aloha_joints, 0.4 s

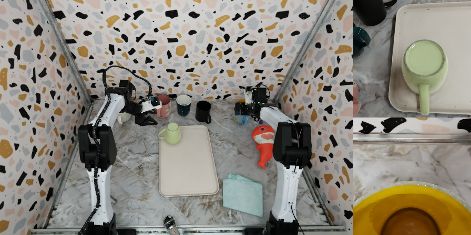R joints -3 132 103 -17 -3 -2, 606 -320 87, 69 3 -72, 2 -100 -1, 87. L joints -4 129 119 -66 46 78, 475 153 167, 12 -73 -67, -99 -8 -9, 59. Camera -120 64 882, 64 -2 -77, -1 -100 1
[-0.065, 2.256, 2.072, -1.149, 0.804, 1.367, 0.63, -0.048, 2.303, 1.790, -0.296, -0.052, -0.040, 0.92]

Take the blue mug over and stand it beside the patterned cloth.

[-0.051, 2.335, 2.124, -1.289, 0.766, 1.447, 0.63, -0.055, 2.322, 1.776, -0.246, -0.040, -0.036, 0.49]
